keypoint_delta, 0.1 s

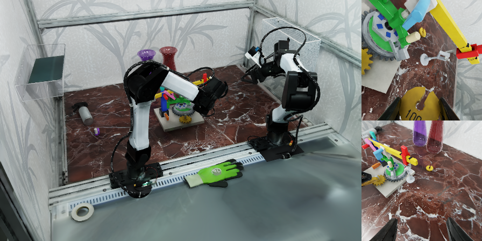R 295 641 1202, -75 50 44, 50 -1 87, 60. L 100 729 1122, -1 52 86, 47 -75 46, 47. Camera 861, 0 60 80, 100 0 0

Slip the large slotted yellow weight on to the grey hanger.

R499502500495496490497500499 L516516490436518485472445526
